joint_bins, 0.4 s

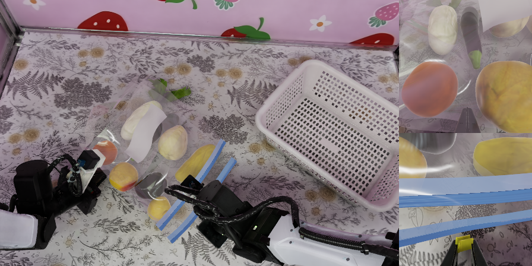R joints 56 92 42 -8 6 0, 221 -21 31, 40 36 -84, 77 -63 10, 14. L joints 5 92 11 43 35 29, 301 227 23, 68 -53 -50, -64 -76 -6, 0. Camera -17 4 839, 48 0 -88, 5 -100 2

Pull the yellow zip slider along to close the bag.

84 132 132 130 103 94 0 128 129 127 132 128 128 0
